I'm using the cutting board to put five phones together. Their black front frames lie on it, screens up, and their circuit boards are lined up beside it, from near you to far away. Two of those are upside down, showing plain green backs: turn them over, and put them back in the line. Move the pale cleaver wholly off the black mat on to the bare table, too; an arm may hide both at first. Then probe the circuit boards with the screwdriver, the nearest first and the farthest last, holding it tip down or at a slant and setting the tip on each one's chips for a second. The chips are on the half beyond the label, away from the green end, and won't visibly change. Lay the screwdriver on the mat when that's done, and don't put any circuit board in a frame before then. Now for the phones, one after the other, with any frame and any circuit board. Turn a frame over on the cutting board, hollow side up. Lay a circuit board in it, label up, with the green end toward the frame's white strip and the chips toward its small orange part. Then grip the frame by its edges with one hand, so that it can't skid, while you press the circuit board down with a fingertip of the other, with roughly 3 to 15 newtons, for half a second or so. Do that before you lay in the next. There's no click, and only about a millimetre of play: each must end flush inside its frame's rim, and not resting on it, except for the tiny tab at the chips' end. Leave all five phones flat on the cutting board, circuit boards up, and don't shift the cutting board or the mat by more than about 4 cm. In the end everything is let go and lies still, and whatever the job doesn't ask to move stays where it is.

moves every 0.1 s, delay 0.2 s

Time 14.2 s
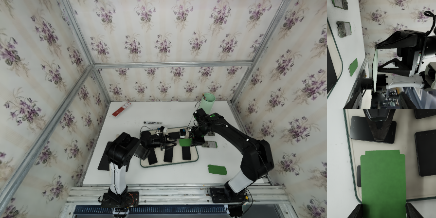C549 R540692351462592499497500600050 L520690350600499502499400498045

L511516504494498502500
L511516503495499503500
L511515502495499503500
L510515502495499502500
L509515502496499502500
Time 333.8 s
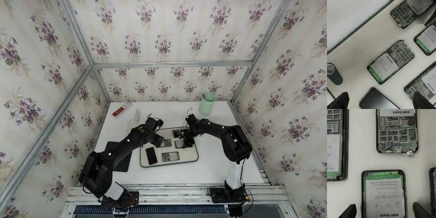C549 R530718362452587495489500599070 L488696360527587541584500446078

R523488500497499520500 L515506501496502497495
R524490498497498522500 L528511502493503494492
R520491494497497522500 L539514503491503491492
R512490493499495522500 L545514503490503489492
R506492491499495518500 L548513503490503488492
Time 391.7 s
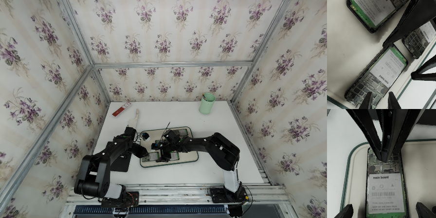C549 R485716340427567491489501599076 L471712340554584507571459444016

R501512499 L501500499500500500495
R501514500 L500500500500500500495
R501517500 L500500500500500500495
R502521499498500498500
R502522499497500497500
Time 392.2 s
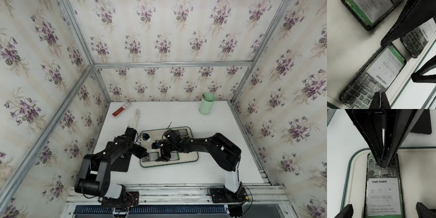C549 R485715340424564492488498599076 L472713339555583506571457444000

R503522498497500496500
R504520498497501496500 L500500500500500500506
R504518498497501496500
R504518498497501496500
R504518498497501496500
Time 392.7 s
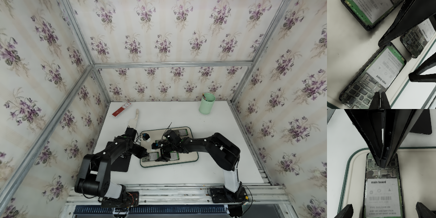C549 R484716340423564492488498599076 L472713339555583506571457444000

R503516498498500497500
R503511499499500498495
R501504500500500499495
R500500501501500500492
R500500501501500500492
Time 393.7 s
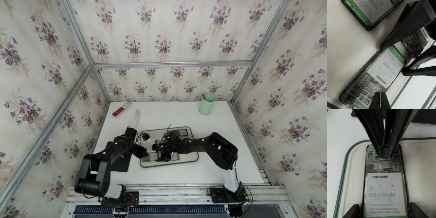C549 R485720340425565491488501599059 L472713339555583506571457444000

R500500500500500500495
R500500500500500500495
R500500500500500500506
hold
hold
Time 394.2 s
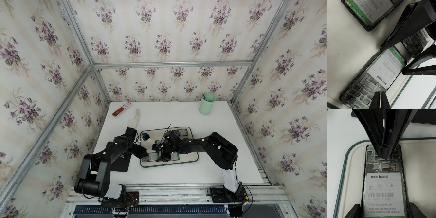C549 R485720340425565491488501599057 L472713339555583506571457444000

hold
L501505500
L501510500
L502514500
L502514500
L502511502
L501510503
L501507503
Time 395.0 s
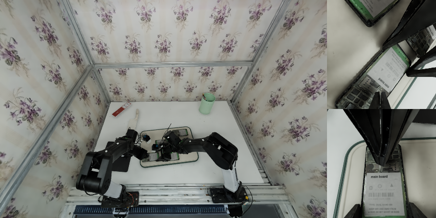C549 R485720340425565491488501599057 L473717338555583504571456444000

L500507501
L499507500
L499508499
L499507499
L497507499
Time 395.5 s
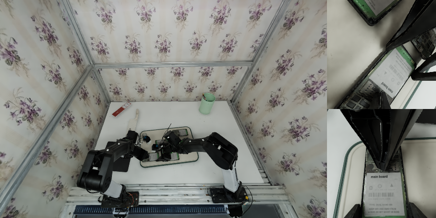C549 R485720340425565491488501599057 L473720338556583506570456444000

L496507498
L496507498
L496507498
L496507498
L496506498499499503500
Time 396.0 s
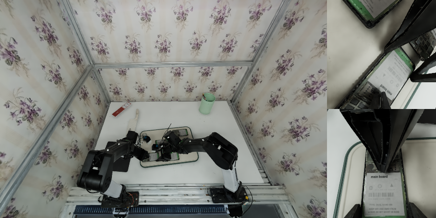C549 R485720340425565491488501599057 L474720339557582506570456443000

L496506498499499503500
L496506498499499503500
L496506498499500503500
L495506498499500503500
L495506498499500503500
L495506498499500503500
L496506498499500503500
L496506498499500503500
L496506498499500503500
L495506498499500503500
L495494498499500503500
L496481498499500503500
L494474498499500503500
L493468500
R500500500500500500520 L485461502502500501540
R500500500500500500520 L477458500502501501540
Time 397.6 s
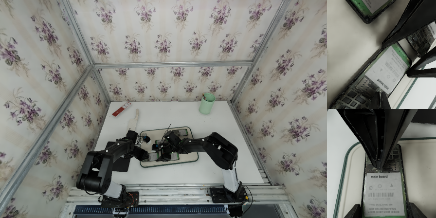C549 R485720340425565491488501599057 L473716337556583504570455445000

R500500500500500500512 L476464500502501501540
R500499500 L475464496501502501521
R500498500 L473465493501503500513
R500497500 L472465494501503500500
R501481501 L470462494502504500500
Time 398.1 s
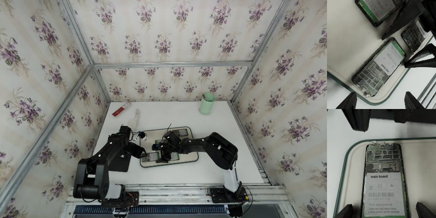C549 R485720340425565491488501599076 L465707339555584506572457446059

R503465500 L471460492502505499500
R507453501 L478466492501505499500
R509445502 L488476491500505499500
R508446503502500502500 L497484490499505499500
R508456500 L499488492499503499500
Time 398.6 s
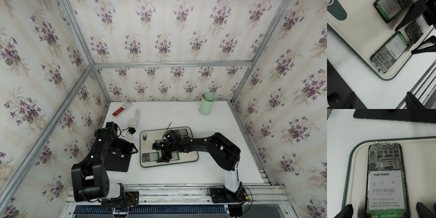C549 R487716340426567490489503599076 L453696340554584508573458446060

R508466497 L498488496
R506475496 L498488499
R505475498501498502500 L498489500
R504473499502498503500 L498489500
R503470500503498504500 L498489500
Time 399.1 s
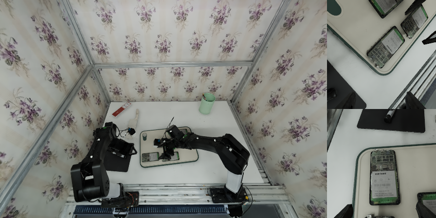C549 R490707340427568491491503599076 L452695337555584505571457445060

R502467500503498505500 L498489500
R502467499503498505500 L499491500
R502468499503498504500 L500494499
R501471499503497504500 L501497499
R500474499502497504500 L501497500
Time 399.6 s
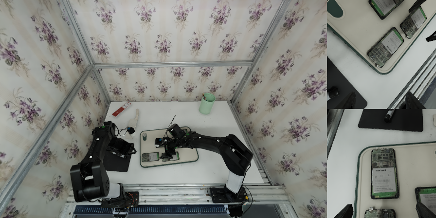C549 R492704340428568491491503600076 L452693338555584505571457444060

R499476499502498504500 L501498501
R498478498502498504500 L501498501
R497477498502498505500 L501498501
R497477498503498505500
R497479499503498504500
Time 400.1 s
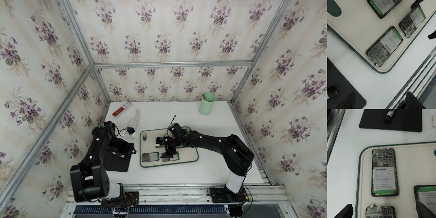C549 R493703341428569491491504599076 L452693337555584505571457444060

R498486500502499503500
R499495499
R501503498
R501504499
R501504499
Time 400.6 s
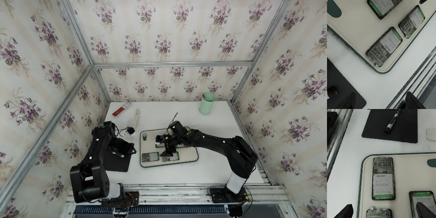C549 R492696341425565492489500599076 L452692337555583505571457444060

R501504499
R501504499
R501504499
R501504499
R501504499
R501504499
R501503499
R500502500
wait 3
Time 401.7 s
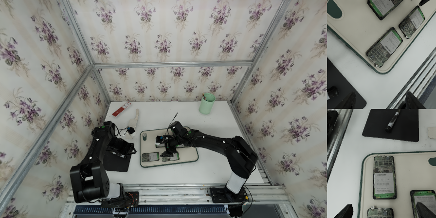C549 R493697340425566491489501599076 L452692338555583506571457444060

hold
hold
hold
hold
hold
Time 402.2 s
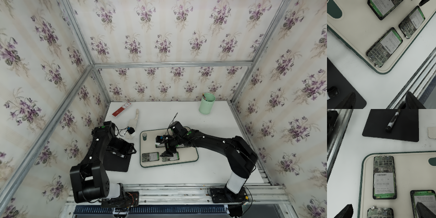C549 R493697340425566491489501599076 L452692338555583506571457444061

hold
hold
hold
hold
hold
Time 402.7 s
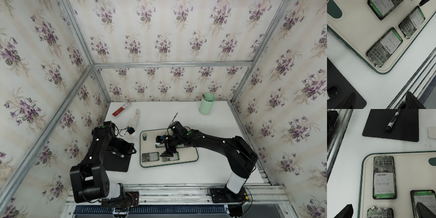C549 R493697340425566491489501599076 L452692338555583506571457444061

done
